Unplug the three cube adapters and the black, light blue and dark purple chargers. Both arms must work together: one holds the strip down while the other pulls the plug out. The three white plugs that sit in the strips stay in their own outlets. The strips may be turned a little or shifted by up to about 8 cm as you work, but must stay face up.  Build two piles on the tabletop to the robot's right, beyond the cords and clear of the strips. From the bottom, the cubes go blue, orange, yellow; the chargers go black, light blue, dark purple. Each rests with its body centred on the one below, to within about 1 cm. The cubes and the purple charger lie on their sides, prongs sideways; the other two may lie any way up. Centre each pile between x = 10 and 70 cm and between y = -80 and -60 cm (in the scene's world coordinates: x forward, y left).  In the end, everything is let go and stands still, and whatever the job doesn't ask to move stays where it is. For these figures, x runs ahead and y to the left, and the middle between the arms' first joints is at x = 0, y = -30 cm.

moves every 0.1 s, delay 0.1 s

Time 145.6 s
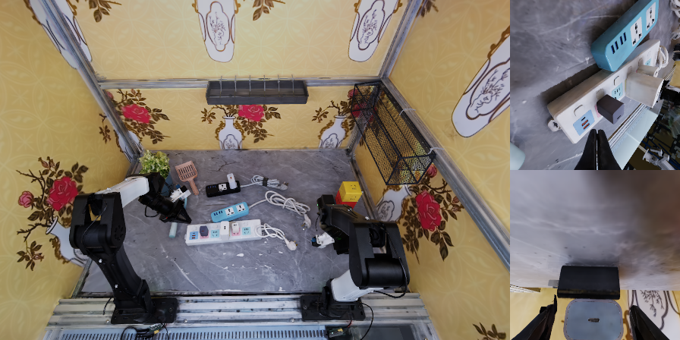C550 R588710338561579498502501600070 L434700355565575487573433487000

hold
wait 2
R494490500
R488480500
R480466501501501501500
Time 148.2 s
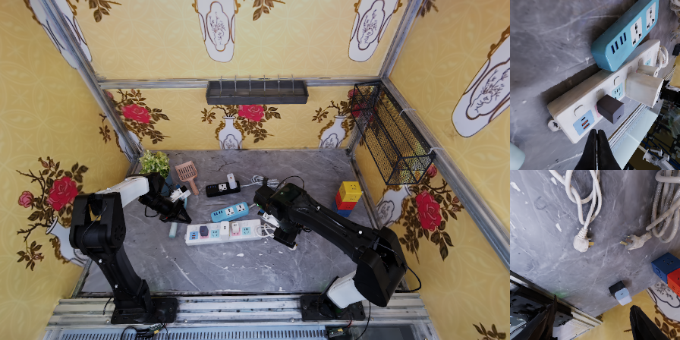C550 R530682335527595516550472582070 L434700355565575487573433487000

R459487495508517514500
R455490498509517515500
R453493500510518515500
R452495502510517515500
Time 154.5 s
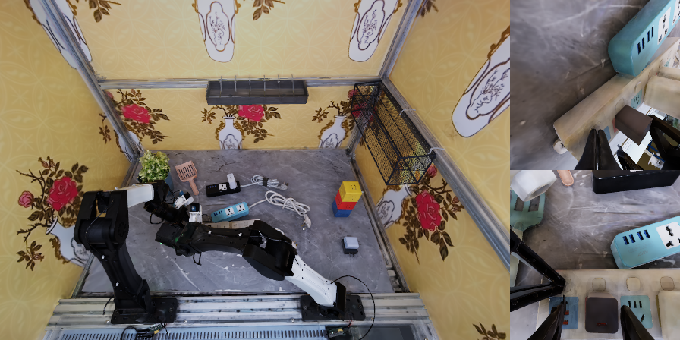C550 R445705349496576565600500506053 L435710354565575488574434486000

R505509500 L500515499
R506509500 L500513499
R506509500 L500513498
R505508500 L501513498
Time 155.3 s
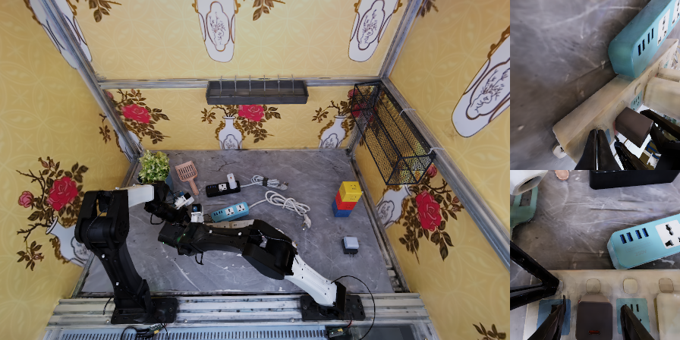C550 R447708350497577564600498506053 L436711354567573488572432487000

L497513498499502503500
L497512498499502503500
L496512497499502504500
L496512497499503504500
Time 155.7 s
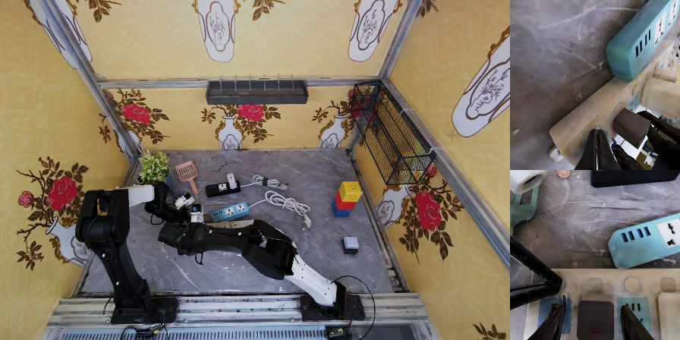C550 R447708349497578563600498507053 L436711354569572488571430488000

L496512497499503505500
L496512497499503505500
L495512498500502505500
L495512498500502505500
R500499501500501500491 L496512498500502505500
R501500502500501500491 L496512497499503505500
R501499502500501500460 L496512497499503505500
R501499501500501500460 L496512497499502505500
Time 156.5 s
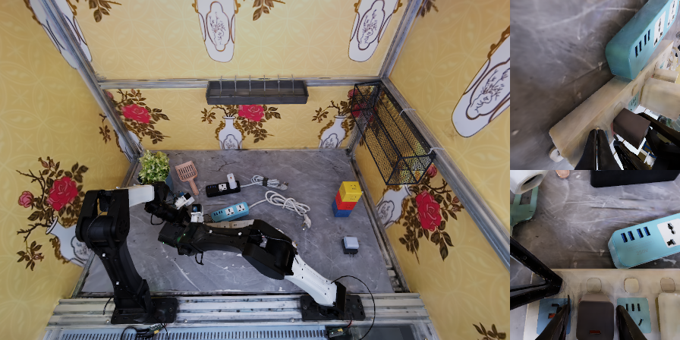C550 R447708350497577563600498507036 L436711354569571488570430488000

R499499500500500501474 L495512498500502505500
R499500500500500501474 L495512498500503505500
R499500500500500501474 L495512497499503505500
R499496500 L496512497499502505500
R499493500 L495512498499502505500
R499490500 L495512498500502505500
R499488500 L495512497499502505500
R499486500 L495512497499502505500
R499484500 L495512497499502505500
R498482500 L495512497499502505500
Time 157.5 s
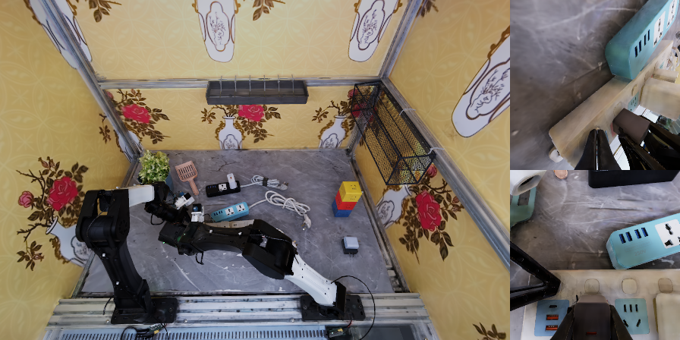C550 R447708350498578563600498506028 L436711354569571488570430488000

R498480501 L495512497499502505500
R498477501 L495512497499502505500
R499474501 L495512497499502505500
R499469502 L495512497499502505500
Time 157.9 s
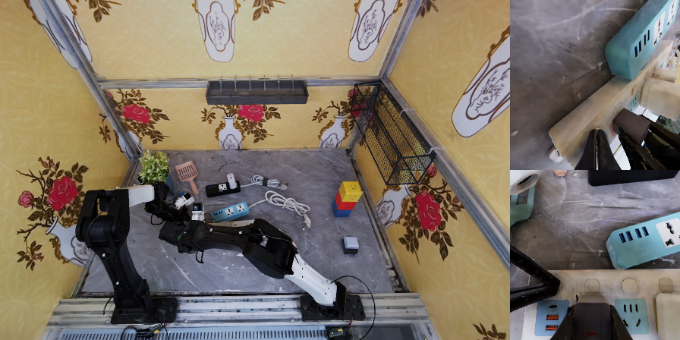C550 R447708350498579561600498506028 L436711354569571488570430488000

R499464502503500501490 L495512497499503505500
R498465502504500501490 L495512497500503506500
R497466503505500501490 L494512498500503506500
R496467504506500502490 L493513499501503507500
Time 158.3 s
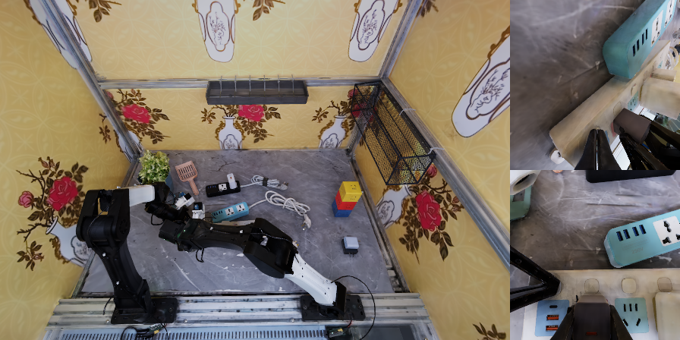C550 R448707350499581559600497506028 L437711353570570487569428489000

R496467504506500502490 L493513499501503507500
R496467504506500502490 L493513499501503507500
R496467504506500502490 L492513499501503507500
R495468505507500503490 L492513500501503507500
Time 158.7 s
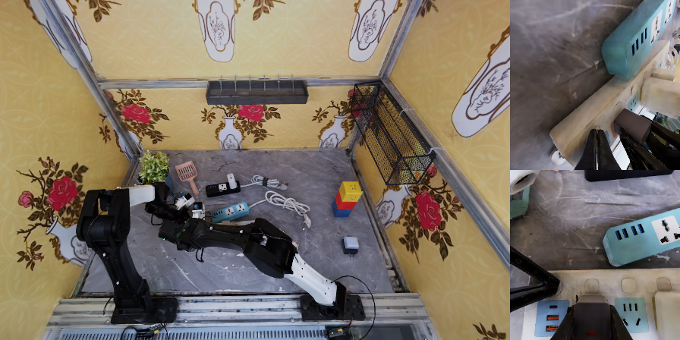C550 R449707349500581558600496506028 L437711353571569487569428489000

R495470506508500503490 L491513501502502508500
R494472507508500504490 L491514501502503508500
R494474507508500504490 L491514501502503508500
R498492503502500503490 L491512501501502507500
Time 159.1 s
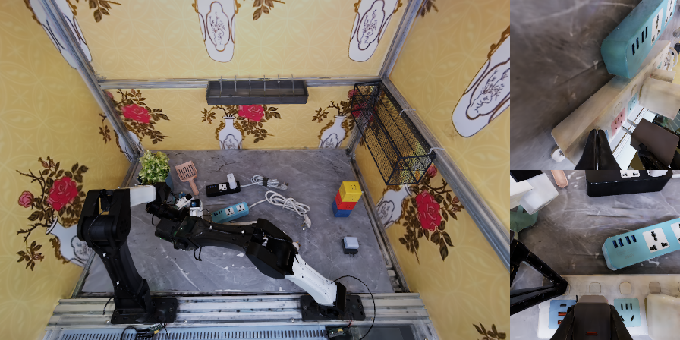C550 R447698350498577564600497506028 L438711353570570487569428488000

R503518498496500499490 L491512500501502507500
R504534495493500495490 L491512500501502507500
R505535494493500495490 L492512500501502507500
R504531494493500496490 L492512500501502507500
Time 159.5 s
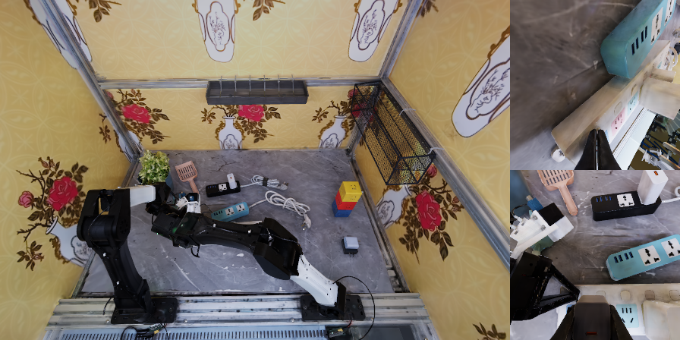C550 R446692352495573568600502505028 L438711353570570487569428488000

R503525495494500497490 L492512500501502507500
R500514497496500499490 L492512500501502507500
R499504498 L491512500501502507500
L491512500501502507500
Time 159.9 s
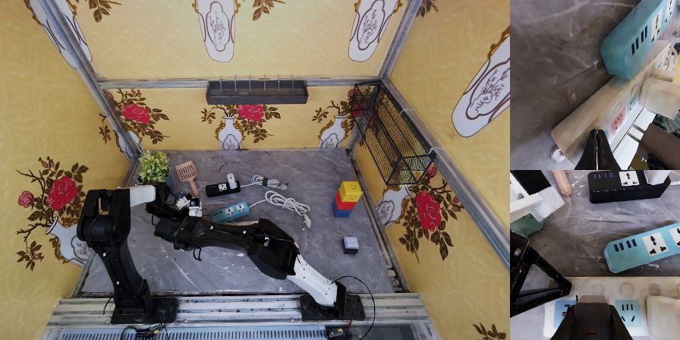C550 R447699350498577563600497506028 L438711353570570487569428488000

R499497500 L492512500501502507500
R500497501 L492512500501502507500
R500497501 L492512500501502507500
R500497501 L492512500501502507500
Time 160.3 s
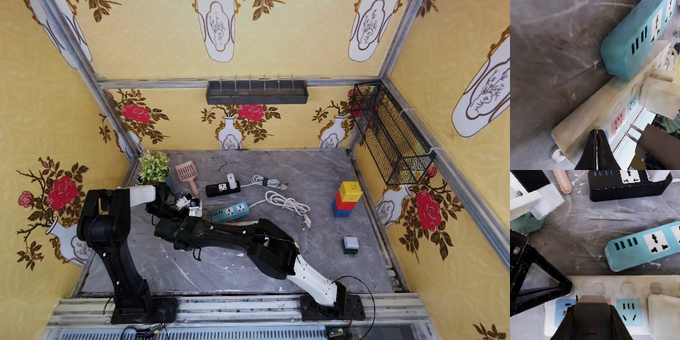C550 R447699350498578563600498506028 L438711353570570487569428488000

R500497501 L492512500501502507500
R500497501 L491512500501502507500
R500497501 L491512500501502507500
R500497501 L492512500501502507500
R500497501 L492512500501502507500
R502486499 L491507500501502507500
R505475498 L491502500500502507500
R508461496 L491495500500502507500
R510448495 L490489502501502507500
R510447495501499502490 L491487502501502507500
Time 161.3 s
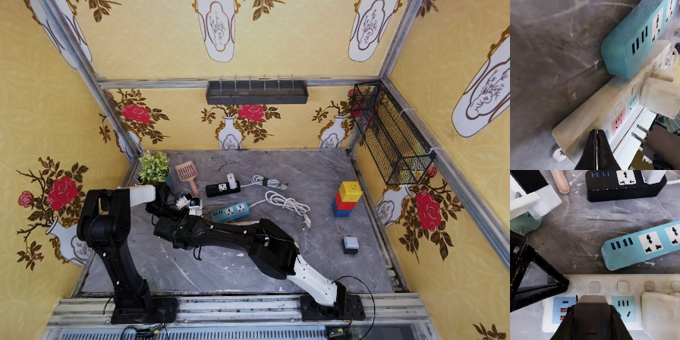C550 R448697349500578562600496506028 L437711353570571486569429488000

R520448494498497500490 L492479502501501505500
R530455492496495497490 L494470502502501503500
R541470490492492492490 L494464502
R549483489489489489490 L495458502
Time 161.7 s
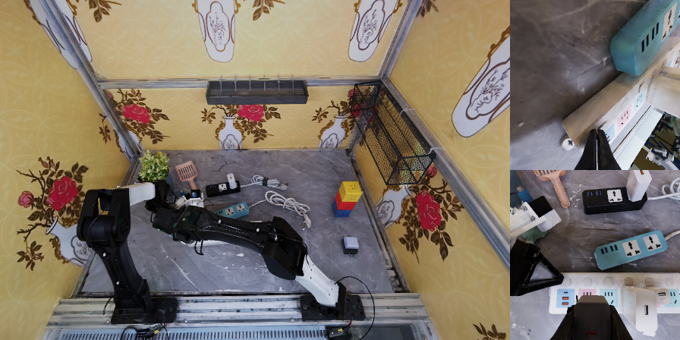C550 R453683348498579562600497508028 L435710353564575484574434487000

R545495489489489489490 L496458502502500498500
R543501488488488488490 L495458500502499498500
R542502487488486489490 L494459499501499497500
R541502487488486489490 L494459498501499497500
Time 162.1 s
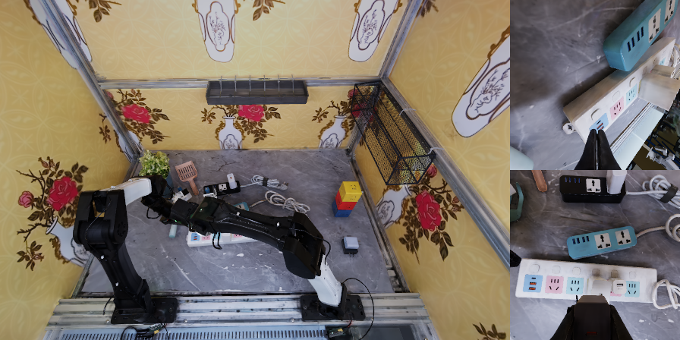C550 R468681347503584554598487516028 L433705354563576484575435486000

R543500487487486490490 L494460499502500497500
R543499488487485490490 L495461498502500497500
R542500487487486490490 L495463497502500496500
R543501485487485489490 L498467497502500496500
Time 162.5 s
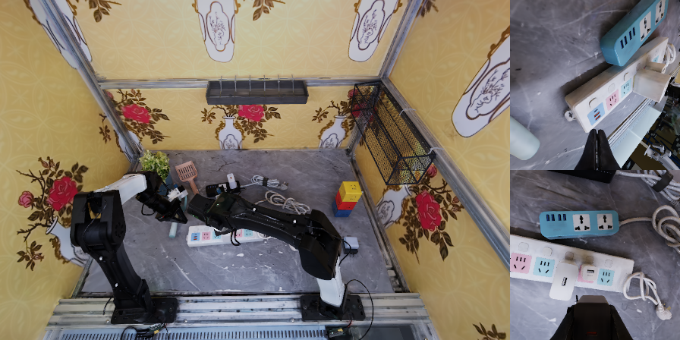C550 R481682346507589544594479528028 L430700355563576484575436487000

R544502485487485489490 L500471497502500496500
R543503485487485489490 L503474497503500497500
R544502485487485489490 L503475499503499497500
R545502485486485489490 L503475500503499497500
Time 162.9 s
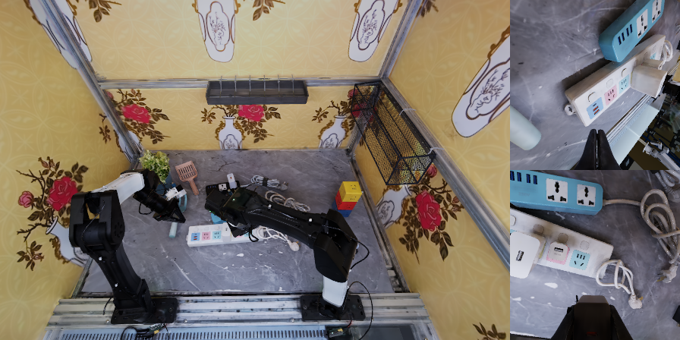C550 R494683344513593535587473540028 L429698354563576483575435487000

R543503484486485489490 L503475500503499497500
R545503484486485489490 L503478500503499497500
R546503484485485489490 L503486499502499497500
R545503484486485489490 L503494499500499497500
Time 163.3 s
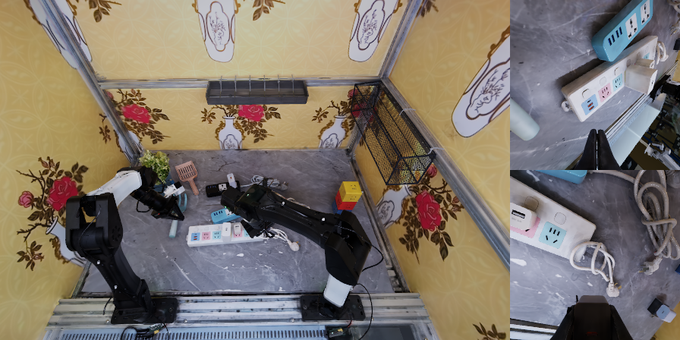C550 R507684343520594527579469552028 L429693354563576486575436485000

R546503485485485489490 L503499500
R546504484485484488490
R543503485485485489490
R544503486485485488490
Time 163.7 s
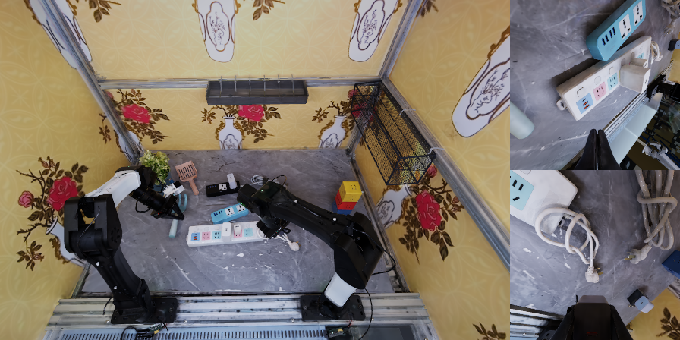C550 R521686341528594518569467564028 L429692354565575486574434486000

R546503487485484488490 L500502501
R543502488486485488490 L500502501
R545501489486484487490 L499502501
R547501490485483487490 L499502501
